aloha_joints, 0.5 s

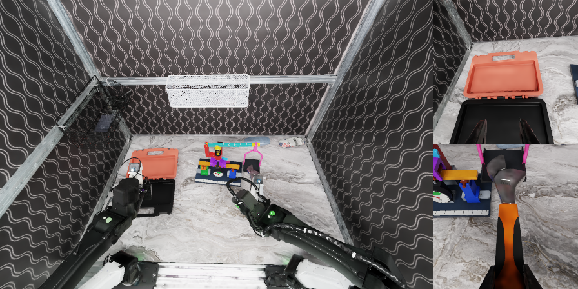R joints 50 65 43 -35 38 44, 255 -168 154, 74 -8 -67, -11 -99 0, 26. L joints -19 46 35 -19 -26 -5, 293 284 221, 88 17 -44, 12 -98 -14, 35. Camera -82 -44 870, 66 4 -75, 3 -100 -3
[-0.333, 0.800, 0.616, -0.326, -0.454, -0.092, 0.37, 0.865, 1.141, 0.750, -0.615, 0.661, 0.774, 0.27]

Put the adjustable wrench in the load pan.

[-0.333, 0.800, 0.616, -0.324, -0.454, -0.092, 0.37, 0.796, 1.181, 0.761, -0.520, 0.603, 0.688, 0.00]
